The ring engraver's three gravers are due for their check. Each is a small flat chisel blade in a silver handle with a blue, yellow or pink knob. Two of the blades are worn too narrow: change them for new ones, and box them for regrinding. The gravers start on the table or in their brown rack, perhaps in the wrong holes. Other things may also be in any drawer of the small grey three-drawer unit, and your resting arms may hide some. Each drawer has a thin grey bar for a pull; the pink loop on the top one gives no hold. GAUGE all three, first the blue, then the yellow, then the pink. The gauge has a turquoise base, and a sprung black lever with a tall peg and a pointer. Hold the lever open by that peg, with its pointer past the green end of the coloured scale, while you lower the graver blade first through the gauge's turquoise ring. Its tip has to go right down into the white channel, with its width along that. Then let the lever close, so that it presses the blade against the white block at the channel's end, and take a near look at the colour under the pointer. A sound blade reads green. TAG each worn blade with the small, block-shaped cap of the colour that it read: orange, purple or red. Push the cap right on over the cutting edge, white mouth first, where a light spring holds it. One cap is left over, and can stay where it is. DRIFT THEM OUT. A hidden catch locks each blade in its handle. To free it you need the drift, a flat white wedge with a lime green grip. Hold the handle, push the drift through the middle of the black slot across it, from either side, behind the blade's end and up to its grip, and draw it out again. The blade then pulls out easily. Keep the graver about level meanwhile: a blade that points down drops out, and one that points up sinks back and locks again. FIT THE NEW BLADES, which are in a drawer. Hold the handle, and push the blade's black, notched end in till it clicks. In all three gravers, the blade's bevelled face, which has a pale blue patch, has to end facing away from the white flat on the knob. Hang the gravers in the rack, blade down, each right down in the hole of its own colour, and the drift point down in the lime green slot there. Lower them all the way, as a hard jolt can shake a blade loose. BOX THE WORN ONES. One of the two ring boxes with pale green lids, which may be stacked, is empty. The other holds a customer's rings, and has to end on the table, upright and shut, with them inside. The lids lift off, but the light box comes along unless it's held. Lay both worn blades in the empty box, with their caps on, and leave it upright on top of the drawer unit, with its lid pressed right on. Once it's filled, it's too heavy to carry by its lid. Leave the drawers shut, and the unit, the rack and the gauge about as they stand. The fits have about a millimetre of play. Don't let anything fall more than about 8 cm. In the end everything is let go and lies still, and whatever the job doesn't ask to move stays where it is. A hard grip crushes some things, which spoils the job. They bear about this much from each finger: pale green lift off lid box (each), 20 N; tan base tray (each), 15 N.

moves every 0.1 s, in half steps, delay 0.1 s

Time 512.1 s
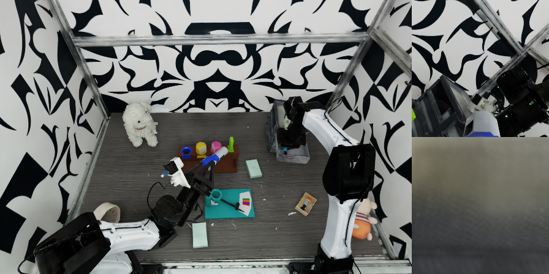C551 R583697392501599515599501487024 L506656349548476584553431450040

R498502496
R498500496499500502493
R498500496499500502493
R498500496499500502491
R498502496499500502494
R498502496499500502484
R497502498499500502487
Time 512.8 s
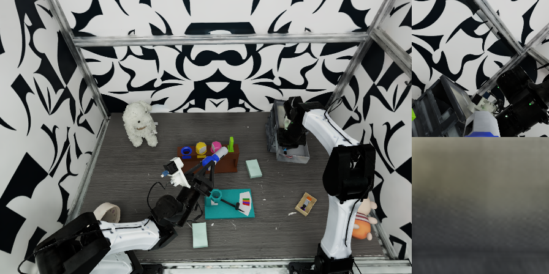C551 R583697393501599515599501487012 L506656349548476584553431450040

R497502498499500502488
R497500498499500502488
R500500497499500502489
hold
hold
R497500498
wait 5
R499498494 L506504499508502516490
R502494491497500500490 L510506497517504531490
R503476487496500499490 L512508497533508556490
R502460484494502501490 L510510500545508576490
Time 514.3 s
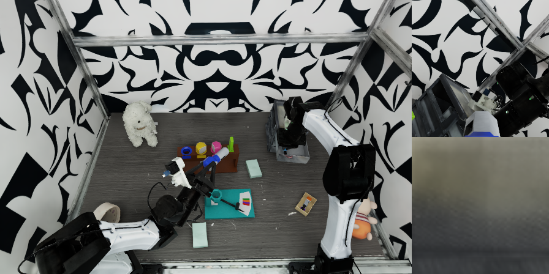C551 R583697393501599515599501487012 L507656349551476582556437446040

R495430481497508500490 L502512504555508589490
R485404491505514504490 L504514501562510593490
R456378501520528510490 L507518501565510596490
R427364499529540518490 L508520499566512594490
R391364494537550531490 L507516501570514590490
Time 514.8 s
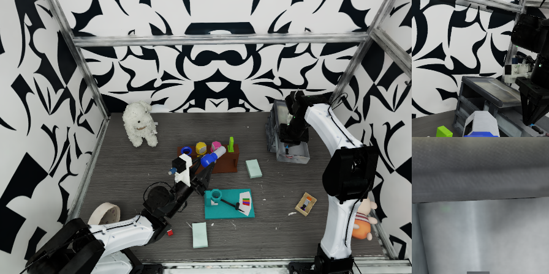C551 R581688390501599513597501478012 L505657351564479574574491433040

R369356492542558543490 L503508502573516585490
R357360492545566556490 L503504502576516582490
R351374493545570566490 L504504501578518579490
R349392489542570570490 L504506501579518577490
R349398489540570572490 L503510502579520574490
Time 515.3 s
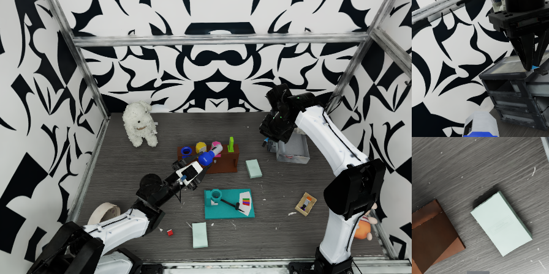C551 R556671385489594532582527450012 L503657354578485561558554439040

R358404491537558564490 L502514504578520569490
R372406492535548555490 L499522507575520566490
R407418496529530541490 L498522509571518558490
R433430498525516527490 L497520510566518552490
R462436506521508519490 L497516510551514539490
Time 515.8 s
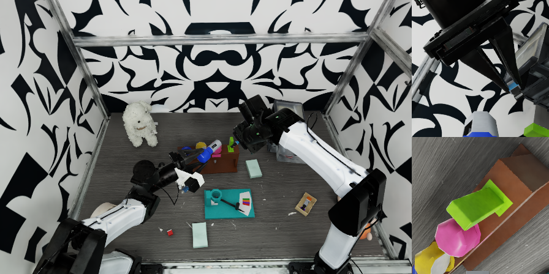C551 R530665378475585546557551436012 L502657356588491546524593473040

R477440510519504515490 L496516512536510528490
R486442515519504512490 L495516509519504518490
R487442513519502512490 L497516510507502511490
R487444513520500510490 L497516510501500506490
R489444514520500510490 L496514512
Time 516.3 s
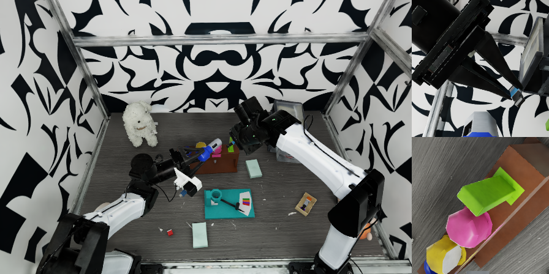C551 R528664377475584548554553435012 L502656356592494539510599493040

R490444513518500509490 L495514514495498504490
R490446510517500511490 L494512511495496504490
R491448508515500509490 L496512512495496504490
R494452508514500508490 L495512509494496501490
R495464506511500506490 L497510508
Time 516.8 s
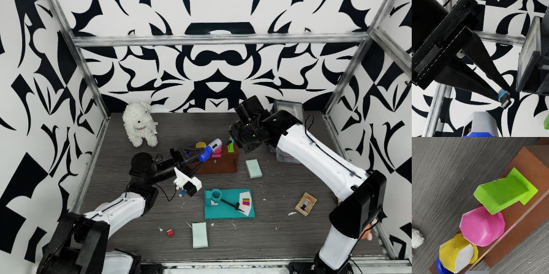C551 R527661378473581552552557437012 L502657357592495539508599494040

R496480505505500504490 L497506508
R499496502 L499502504
R500504500
R500508500
R500508500
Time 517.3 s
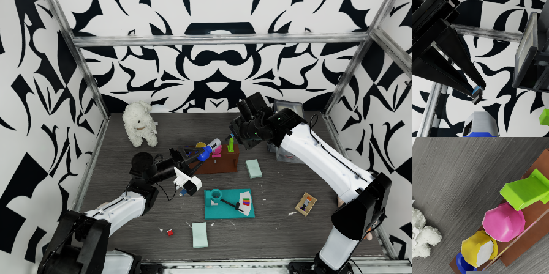C551 R526656379471578555551562440012 L501658358591496540508599493040

R500508500
R500508500
R501510498
R501510498
R501510498
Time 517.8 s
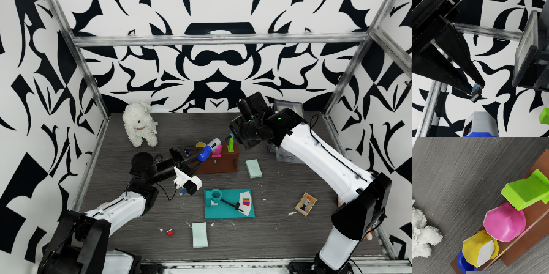C551 R526656379471578555551562440012 L501658358591496541509599492040

R500510500
R500508500
R498508499
R498508499
R497506500
R499506502
R499506502
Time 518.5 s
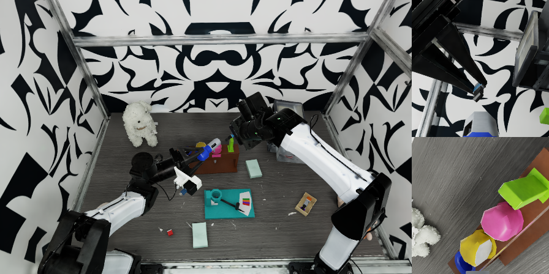C551 R526657379471579555551561439012 L501658358591495541509599492040

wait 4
R496500499
R492500501501498498490
R488500503
R483498502
R482496501
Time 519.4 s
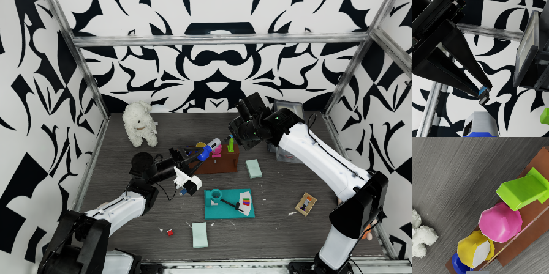C551 R526658379471579554551560439012 L501658358591495541509599492040

R482494501504498498490
R482494501
R482494504
R489494504
R498496503
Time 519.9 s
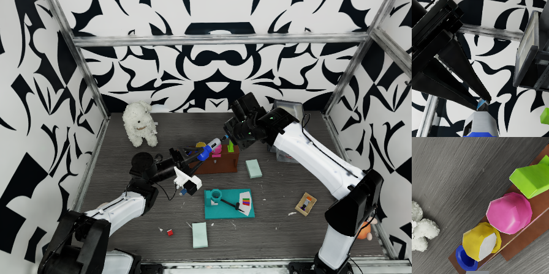C551 R521658379470579553553560440012 L501658358591495541509599492040

R503496502
R503496502
R503496502
R503496502
R502496501
R500496500
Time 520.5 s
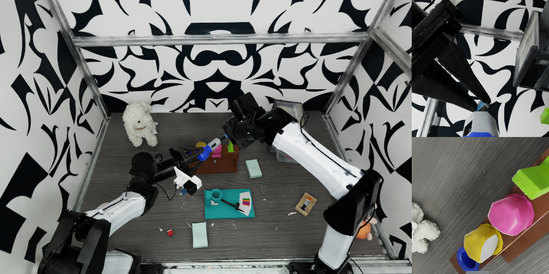C551 R521658379471579554553560440012 L501658358591495541509599492040

R500496500
hold
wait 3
R498498499500498500490
R497498498
R495498496
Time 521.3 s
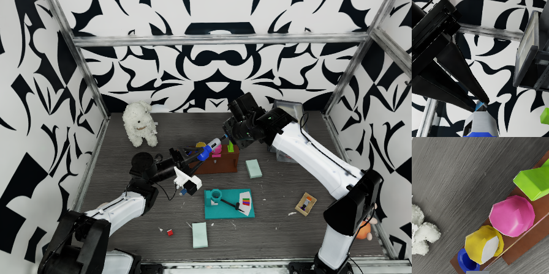C551 R521657380472579555553561441012 L501658358591495541509599492040

R494500495
R494500495
R497502498
R497502498500498500490
R495502496
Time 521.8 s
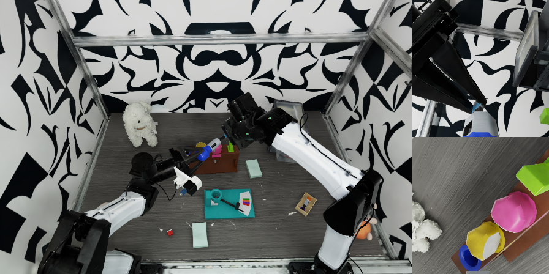C551 R521657379471578555553561441012 L501658358591495541509599492040

R494502495498496499490
R492504494
R491504493
R489504491499496502490
R486504489496496505490
R481506485495496506490
R478506483494496508490
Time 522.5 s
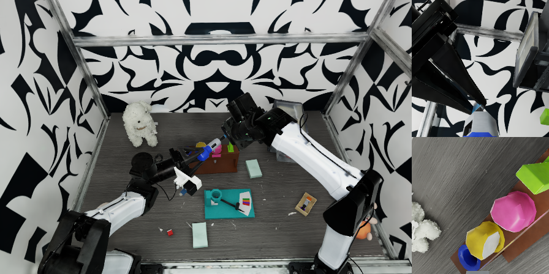C551 R520657379471578555554561441012 L501658358591495541509599492040

R478506480493496509490
R474508478492494507490
R474506478494494505490 L498504503
R471506475494492505490 L499504502
R471506475495492506490 L499504502
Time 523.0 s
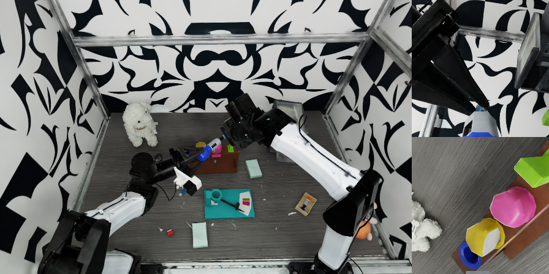C551 R519657377471579554552561440012 L501658358591495540509599493040

R481504482496494505490 L499504502
R484504488496496505490
R484504485496496505490
R482504484496496505490
R481504482496496505490
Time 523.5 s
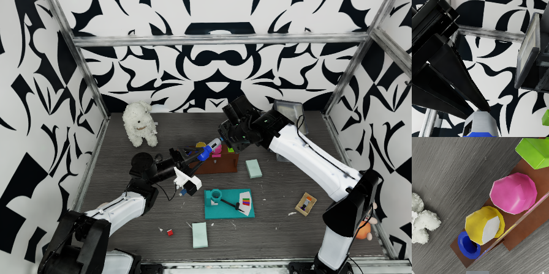C551 R517657376470579553553560440012 L501658358591495540509599493040

R478504480496494505490
R476504479496494505490
R476504479496494505490
R474504478495492506490
R473502476495492506490
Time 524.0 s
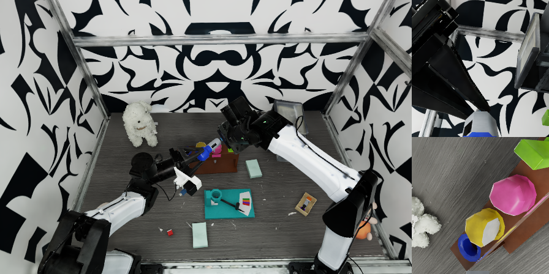C551 R517657375472579555552561440012 L501658358591495540509599493040

R473504476495492506490
R476504479495492506490
R476502482495492506490
R481502485495492506490
R483502486495494506490
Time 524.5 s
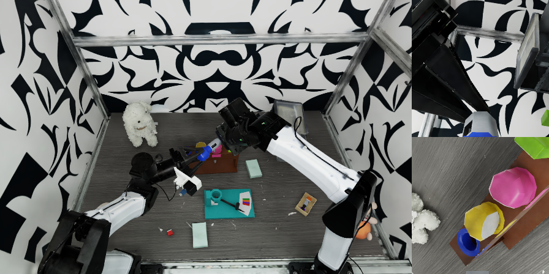C551 R516657374471579554552560440012 L501658358591495540509599493040

R483502486495494506490
R483500486495494506490
R484502488496494505490
R483502486496492505490
R481502485496492505490
R479504484496492505490
R478504486496492505490
R478504486496492505490
R478502486496492505490
R478502486496492505490
R478502486496492505490
R478502486496492505490
R478502486496492505490
R478502486496492505490
R478502486496492505490
R478502486496492505490
R478502486496492505490
R483502489499492504490
R488500493500494503490
R491500495
R496494499502496501490 L500496503
R499494502 L500494503
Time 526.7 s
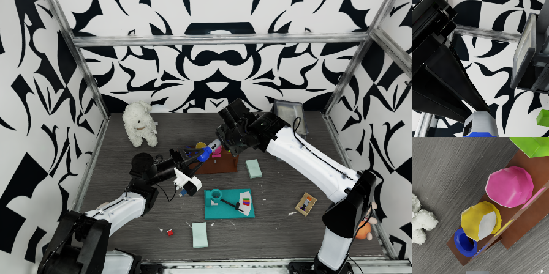C551 R516658374471579554552560439012 L501659357591496540508599491040

R504492505504498498490 L500494503
R507492508 L500494503
R509492512504500498490 L500494503
R510492510 L500494503
R508492509 L500496503
R509492512 L500494503
R512492514 L500494503
R513492515 L500496503
R513492515 L500494503
R516492518505500496490 L500496503
R518490519507502498490 L500494503
R518490519507502498490 L500496503
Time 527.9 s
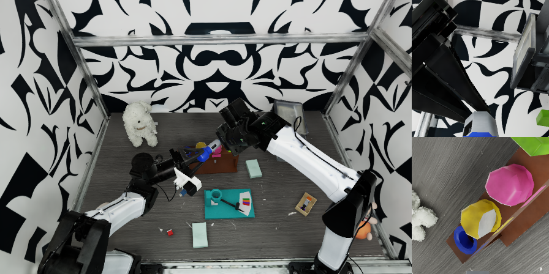C551 R516658374470580552553560440012 L501659357591496540508599491040

R519492518508504496490 L500494503
R519492518506504495490 L499496502
R519494515506504495490
R519494515506504495490
R519494515506504495490
